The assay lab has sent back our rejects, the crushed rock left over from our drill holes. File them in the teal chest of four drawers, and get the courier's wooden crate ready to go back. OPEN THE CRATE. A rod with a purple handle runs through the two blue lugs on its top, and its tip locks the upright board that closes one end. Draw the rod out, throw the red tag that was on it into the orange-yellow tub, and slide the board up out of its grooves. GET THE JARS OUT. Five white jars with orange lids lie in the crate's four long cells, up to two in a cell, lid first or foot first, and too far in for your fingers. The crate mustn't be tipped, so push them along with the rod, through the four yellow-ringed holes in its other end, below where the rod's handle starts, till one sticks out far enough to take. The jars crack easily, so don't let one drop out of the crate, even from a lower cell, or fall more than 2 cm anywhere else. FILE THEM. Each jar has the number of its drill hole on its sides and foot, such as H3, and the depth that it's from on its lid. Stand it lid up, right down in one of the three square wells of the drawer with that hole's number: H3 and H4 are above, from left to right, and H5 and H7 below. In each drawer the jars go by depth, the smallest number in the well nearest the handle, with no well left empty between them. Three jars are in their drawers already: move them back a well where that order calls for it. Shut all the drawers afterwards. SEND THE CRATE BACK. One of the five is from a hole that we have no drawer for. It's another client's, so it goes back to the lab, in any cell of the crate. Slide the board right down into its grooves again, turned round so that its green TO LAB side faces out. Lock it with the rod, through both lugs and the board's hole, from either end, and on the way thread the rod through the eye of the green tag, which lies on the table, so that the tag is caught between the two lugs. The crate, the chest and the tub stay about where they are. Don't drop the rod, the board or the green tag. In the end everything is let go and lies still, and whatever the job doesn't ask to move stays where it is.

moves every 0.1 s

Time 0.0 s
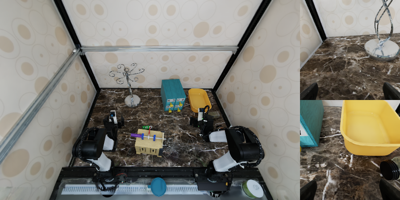C550 R594709380502551586600497499093 L439696372484523596599509514093

R493505490492502499460 L500511495493497497460
R487510480484504498460 L501521489486495493460
R482512472479507498460 L500529485480492490469
R483509471477509497478 L499531482478491489489
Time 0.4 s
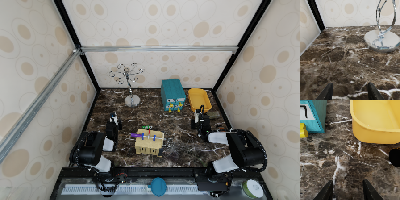C550 R588712374502563578600496500039 L440702369483536592598506516047

R482499476481510498488 L499524484480491488494
R478490479484508499500 L501514487484491488500
R475481483488507500500 L503503489488491488500
R482481488492506500500 L503499492492493490500
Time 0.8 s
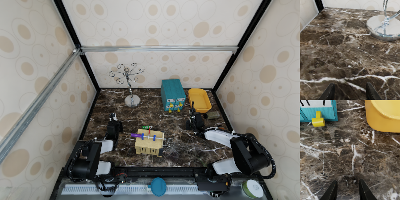C550 R578710369504574568600495499033 L441705365482551584598498522044

R481481488492506500500 L502498491492492490500
R478482485490506500500 L502497490491492490500
R469478486490505500500 L504492491492492488500
R478482490493505500500 L503491494495493491500
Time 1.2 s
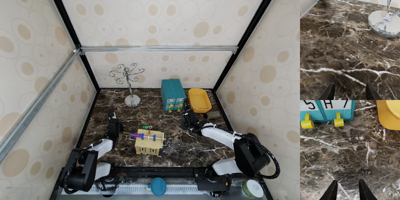C550 R567703366502578562600497500033 L443704363483559579596490527044

R481486487491506499500 L503493492494493490500
R481489484489506498500 L505495490492494490500
R473483484489505499500 L506490491492493488500
R477484488492504500500 L506488494495495490500
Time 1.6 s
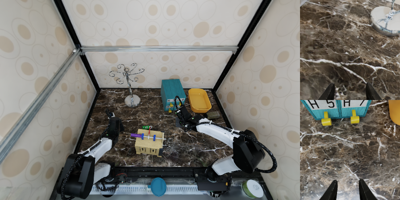C550 R557698363501583555600499499033 L444702360485566574593484534044

R480485486492505499500 L508490492494495489500
R479487483490505499500 L510493489492496487500
R471484482489504499500 L513490489492496486500
R477486485491504499500 L511489492494497488500
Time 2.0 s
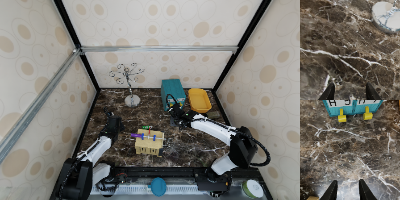C550 R547693360501587549600500498033 L446701358489572568589477539044

R478487482489504500500 L511489491494496488500
R477489478487504500500 L510490489493495488500
R470486476486504501500 L511487489492494487500
R475489479488503500500 L509487491494495489500
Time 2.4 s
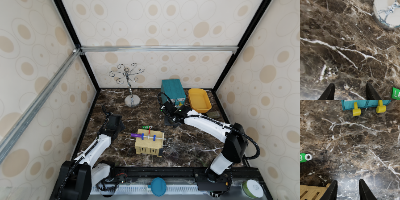C550 R536688356499591541600502497033 L449699355494578562585471545044

R477489478488504499500 L509488490493495489500
R478489477488504498500 L509490488492495488500
R472485475487504499500 L511488488491494487500
R479488478489504499500 L509489490493495489500
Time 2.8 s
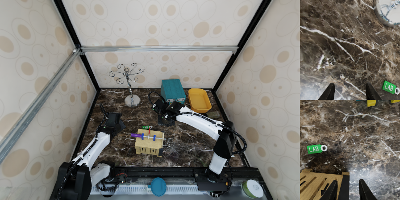C550 R525683351497594533600504496033 L451697353499583556579466551044

R480489477489504499500 L509490489492495490500
R480491475489505498500 L509492488490494489500
R472489473489505499500 L510491487489494488500
R478492475491504499500 L509492489491495490500
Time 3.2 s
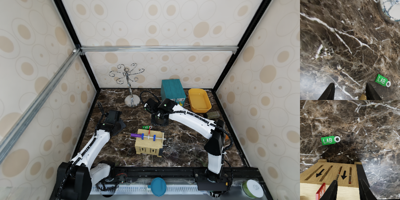C550 R515679346494596526600507493033 L453695350505587549573463558044

R479495477493504500500 L508493487490494490500
R477496479495504501500 L508492486489493489500
R469495480497504503500 L509489487489493488500
R475497484498503502500 L507490489491494490500
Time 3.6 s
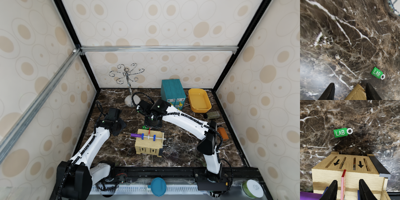C550 R504677341490597523599512492033 L456693348511590542567462564044

R489500489498503500500 L508489486489492488500
R501501495498503498500 L509487482486490485500
R505501497498502497500 L513484480484489482500
R505501498499502497500 L515483478482489481500
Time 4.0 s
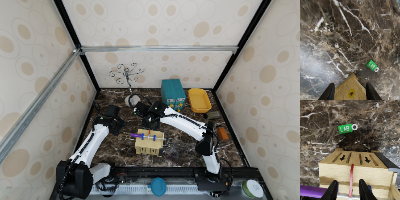C550 R502677339489597522599513491033 L458689345519592533556462574044

R504501499499502497500 L517484475481489480500
R504501499499502497500 L518484474480489480500
R504501500 L518483473479489480500
R503501500 L519482474479489480500
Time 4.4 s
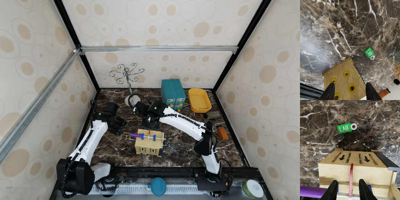C550 R502677338491597522599512490033 L463685340533592521542466584044

R502501500 L519482475479489480500
L520481475479489480500
L520480476479489480500
L520481478480490481500
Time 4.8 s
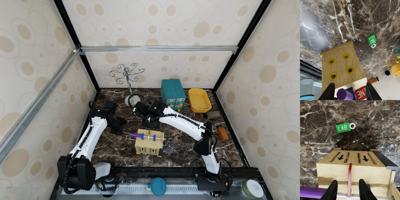C550 R503677338492597521599511489033 L468681336548587509528475593044

L516484481484492484500
L514485484485493486500
L512485486487493488500
L511485488488493489500
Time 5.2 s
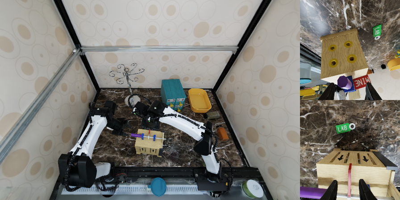C550 R503677338492597522599511489033 L471679333557582503520482596044

L511485489489494489500
L509486490490495490500
L509489490489495491500
L509492489489494492500
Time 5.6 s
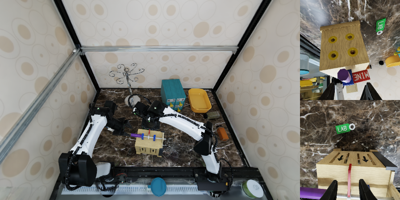C550 R503677339492597522599511489033 L473677332563578500515487598044

L507492490490495494500
L505493490492496495500
L504494491493497496500
L503495491494498497500
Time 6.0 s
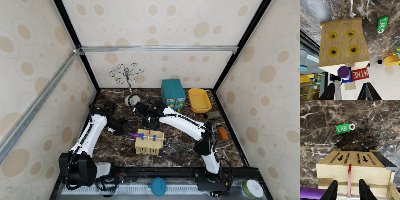C550 R503677339492597522599511489033 L474677332564577500513490599044

L503495491495499497500
L503495491495499497500
L502496493496499498500
L501496495497499498500
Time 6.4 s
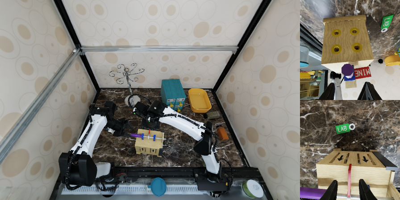C550 R503677339492597522599511489033 L475676330566575497512494599044

L501497498
L500497500
L499498501
L499499502
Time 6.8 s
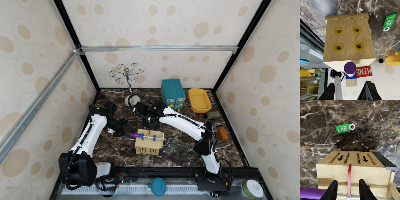C550 R503677339492597522599511489033 L475676329567574496511495599044

hold
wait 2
R499503498498501498500 L508505500501499501500
R499506496497503496500 L514509499501498501500
R498506496497504496500 L515512498
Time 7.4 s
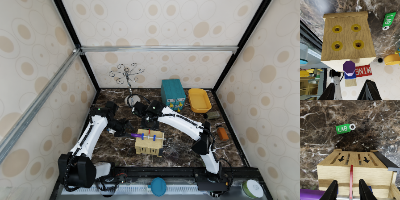C550 R502678339494598521599509488033 L477676329567574497510494599044

R501505495497503497500 L509512499
R502501494498502498500 L503510502499497501500
R502503495 L504512503
R501507495 L506515501
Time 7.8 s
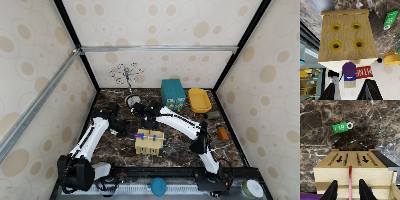C550 R502680339497598519599506486033 L479677329567574498508495600044

R500511496 L507517500
R500508496 L505513500
R497502497501500503500 L504512501
R497500497502500504500 L504512501
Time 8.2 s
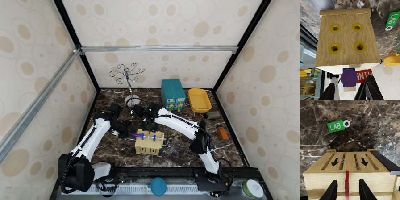C550 R503685338500598518599503485033 L481679329568574498508495600044

R498501497501500503500 L505514500
R498498497502500504500 L506515500
R498493497502500505500 L504513500
R499492497502500504500 L502511500
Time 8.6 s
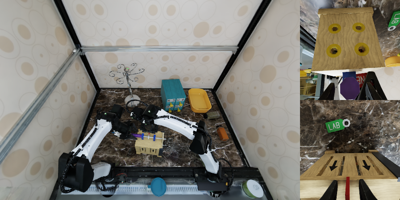C550 R503688338501598518599502485033 L483681329568573498508496600044

R499489497502500504500 L500509501
R499489496502500504468 L499508500501500503460
R500489496501500504468 L499508499501500503460
R500489496501500504488 L499508499501500503477
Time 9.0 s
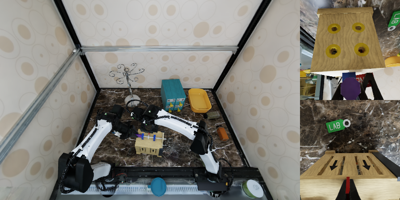C550 R503688338500598518599503486003 L483682329568573498508495600018

R499490497501500503500 L498507500501500502482
R499491498 L498507501500500502482
R499493497 L499507500499500502482
R499493497 L499506500
R499493497 L499506501
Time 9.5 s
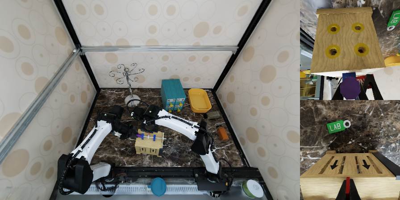C550 R503687338499598519599504485004 L483682329568573499508494600018

R499494497 L499506500
R499494497 L499506501
R498494498 L499506501
R498494498 L499506501
R498494498 L499506501
R498494498 L499506501
R499495498 L490500497498501501490
R499495499 L482495494496502501490
R499495499 L476493493496503500490
R502495499 L471491495496503500490
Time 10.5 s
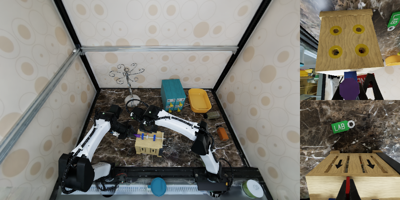C550 R500687338496598521599508485004 L480681329569572497509495599017

R506496499 L465493496498502500490
R510497498499500497497 L459493496
R511497499499500497497 L454494498501503502490
R510498499499500497497 L452495500502504504490
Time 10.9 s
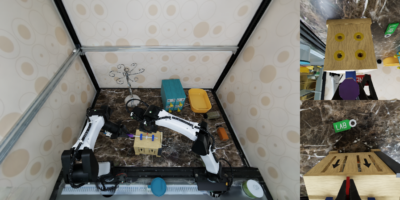C550 R500686338494598520598509485004 L469681329570571496507499600018

R508499499499499497497 L464495500503504504490
R507501500 L466495501504505505490
R505502501 L467496501504505505490
R503502501 L465496501503504506490
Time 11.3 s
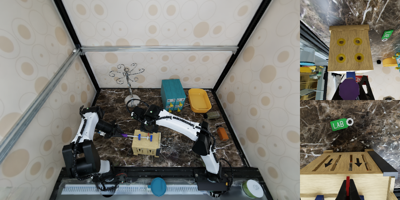C550 R502685337496598519599507486004 L460681329570571495508499600017

R500502501 L472496501503504506490
R499503502 L476497503504503505490
R499503502 L477497505504502505490
R498503503 L476498506504501505490
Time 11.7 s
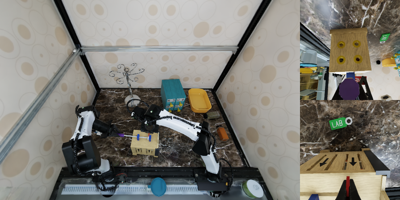C550 R503684336496598518599507486004 L455681329569572496509497600017

R497503503 L478498507504501505490
R498508503 L484499507503500503490
R497516504500501496497 L486500508
R497520504500501496497 L485500509503499502490
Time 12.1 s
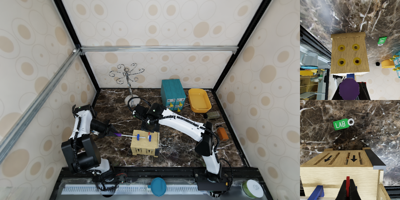C550 R503680336493598520599510487004 L452681330569573496509497600017

R497519504500501496497 L485500510503499502490
R497519504500501496497 L487499510504499502490
R497517504500501497497 L490499509504500502490
R498511503 L491499509504500502490
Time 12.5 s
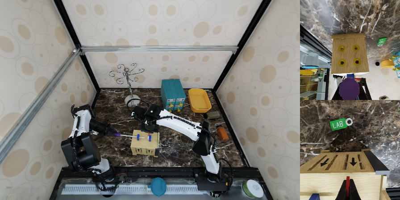C550 R503685337497598519599506487004 L451681330569572496509497600017

R498504502 L491499509504500502490
R498499501 L491499509504499502490
R498498501 L493499508503499502490
R498497501 L495500506502499502490
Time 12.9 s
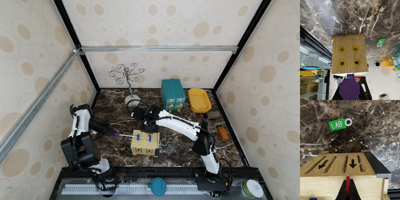C550 R503686337497598519599505486004 L449681330568573496510496599017

R498497501 L497500506
R498497500 L498501505
R498497500 L498501505
R499497500 L498501505
R500497500 L499501504
R499497500 L499501504
R499498499 L499501504
R499497499 L499501504
R500498500 L499501504
R500498500 L499501504
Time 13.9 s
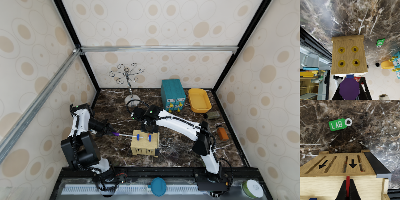C550 R503686337497598519599505486004 L449681331567574496510496599017

R499498500 L499500503
R500498499 L500500503
R500498499 L499500503
R500498500 L500500503
R500498499 L500500503
R500498499 L500500503
R500498499 L500500503
L500500503
L500500503
L500500503
L500500503
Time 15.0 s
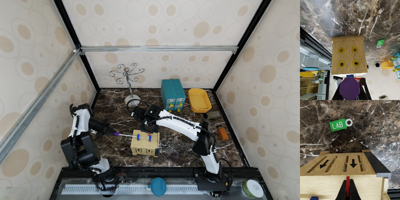C550 R502685337497598520599506486004 L449681331567574496510496599017

L500500503
L500500503
R505486500500499499497 L495500498501498500490
R510472499501498498497 L490500492501496500490
R511467499502498498497 L488500490501496500490
R516469511504495497497 L490499489500496499490
R523477522506493495497 L494499487500497498490
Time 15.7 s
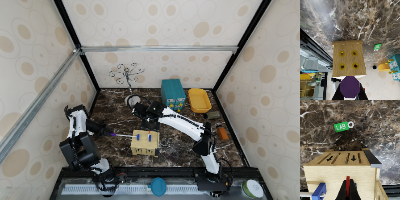C550 R504676338494598521599509488004 L443681330565576500505495600017

R527477533509492495497 L495498486499497497490
R523479531510493496497 L499498486499498497490
R521479533511491497497 L499498486499498497490
R521482535512489497497 L500497486500498496490
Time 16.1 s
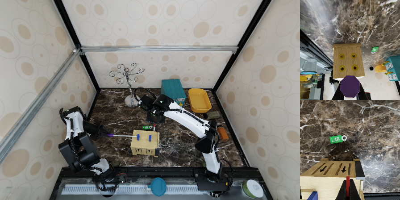C550 R511671347495596527600507493004 L438682330563577506500492600017

R524485540513488496497 L499497484499497495490
R519490535511490496497 L508494478496500493490
R519491535511490496498 L513492476498503491490
R520492535512488495497 L514491476501505490490
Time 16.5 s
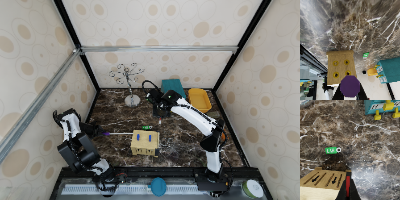C550 R519668356495594535600505501004 L432683331560579515493487599017

R525492538512488494497 L513491477503506490490
R519491532511490496498 L517490478502506489490
R520490534512490496497 L519489483506507489490
R521492533512489495497 L519489486509508488490
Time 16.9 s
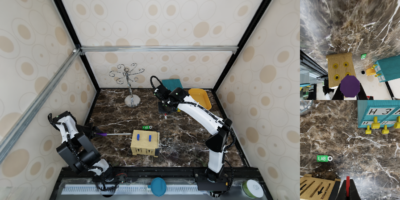C550 R527666365495591541600501510004 L428683330559578521493479598017

R526493537512488494497 L517488489513508488490
R519492532511490495497 L520488489510508489490
R520492533512490495497 L517490488510507489490
R521493534512488495497 L514492488511507489490
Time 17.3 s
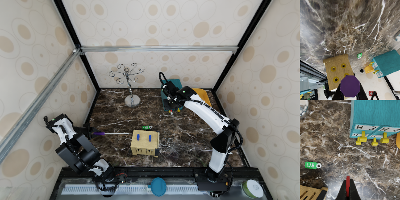C550 R536666373495588547598496517004 L424683331558576530495466594017

R526494537513487494497 L510494487512506488490
R518493531511490496498 L516494488509507488490
R516492532511488497498 L523493489505507487490
R515492534512486497498 L528491490502507487490
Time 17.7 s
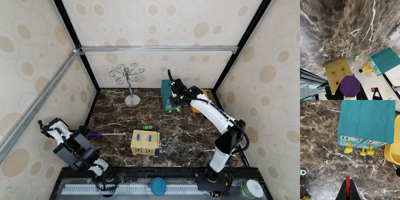C550 R545665381496585553596489525004 L420684330557573537496458590017

R518494535512484497498 L529491490500506487490
R524492539514485497498 L528495491494506488490
R523490540516485496498 L526500492488506490490
R522489540517484496498 L523503493483505492490
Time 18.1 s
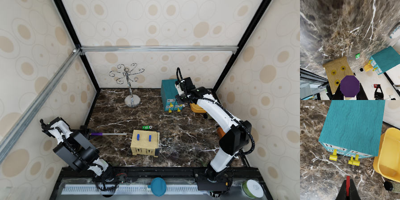C550 R556666390494580559593483533004 L422685331559573534498459591017

R511489532514486497498 L519502491484504494490
R513489533515486497498 L516502491482503495490
R515489534517486496498 L515504492479503495490
R522491537518485496498 L517507494476503494490
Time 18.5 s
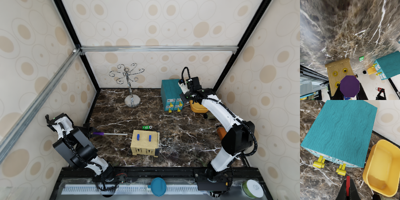C550 R564666398491574566588476540004 L422688334559577524500470596017

R516489532516488497498 L516504491480503494490
R515490533517488496498 L516503489479502494490
R514493534518486496498 L516502489478502494490
R519499537519485495497 L517504491476503494490
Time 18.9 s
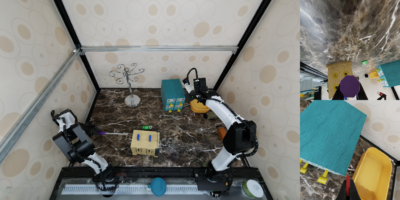C550 R572668405488568573584468544004 L423692337559580513500484599017

R516497532516488496498 L518502488479503493490
R517497534518488495498 L518501488479503493490
R516501535519486495498 L518500489478503493490
R518509536519485494498 L518501490476504492490
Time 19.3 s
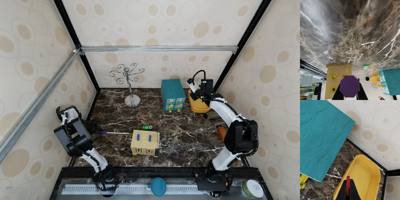C550 R581668412484558580579458546004 L423696340560580503500496600017

R524517537519485493498 L521497485480504491490
R524520537520485493498 L522492478483503490490
R521520535520484493498 L524487475487503490490
R520520533520484493498 L523486474488503491490
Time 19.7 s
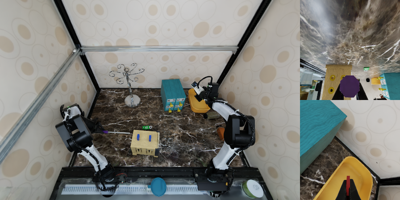C550 R592676420479548585572448547004 L424698342560580499501501600017

R519520531521483493498 L522486474488503491490
R519521528520484493498 L522486474488503491490
R515525524516486494498 L522486474488504491490
R510525520511489495498 L522486474488504491490
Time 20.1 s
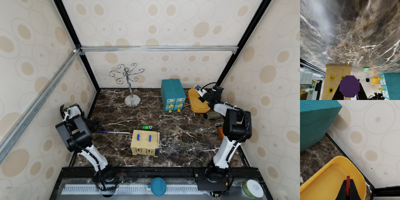C550 R600684427473539588565440546004 L424698342561580498501502600017

R505523516508492497498 L522486474488504491490
R501514513507493498498 L520486475489503491490
R503511512506495498498 L516487478490503492490
R505511512506496498498 L513488482492502494490
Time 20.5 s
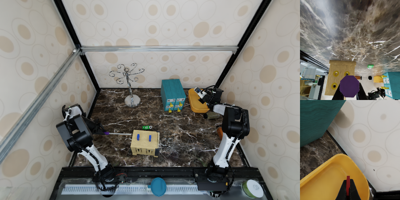C550 R602689429470537588562438547004 L427697339564577493502507600017

R506512512505496498498 L510489486494502495490
R506513512504497498497 L507491489495501496490
R505511512504497499498 L505494492496501497490
R504508512505497499498 L503497495
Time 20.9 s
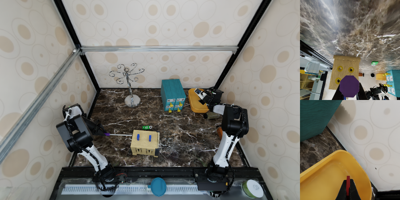C550 R603693430470537588562438548004 L429695336566574489504511599017

R504507512505497499498 L501499498
R505508512504497499498
R504507511504497498498
R502506510504497498498 L499501502
